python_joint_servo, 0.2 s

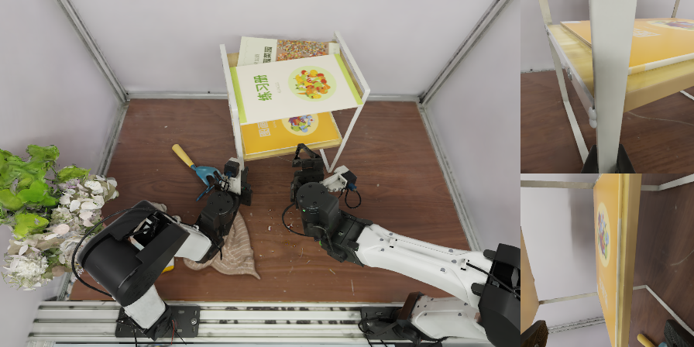R joints 52 89 47 24 45 100, 352 -45 196, 97 9 -23, -23 -6 -97, 92. L joints -36 105 26 69 -19 -3, 379 103 101, 95 -28 -16, -29 -96 1, 11. Camera 9 58 769, 47 0 -88, 1 -100 1
right.servo_j([0.915, 1.550, 0.824, 0.421, 0.794, 1.752])
right.gripper.move(0.092)
left.servo_j([-0.624, 1.830, 0.458, 1.212, -0.326, -0.054])
left.gripper.move(0.011)

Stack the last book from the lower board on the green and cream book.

right.servo_j([0.864, 1.668, 0.898, 0.429, 0.780, 1.742])
left.servo_j([-0.622, 1.848, 0.469, 1.216, -0.325, -0.046])
left.gripper.move(0.005)
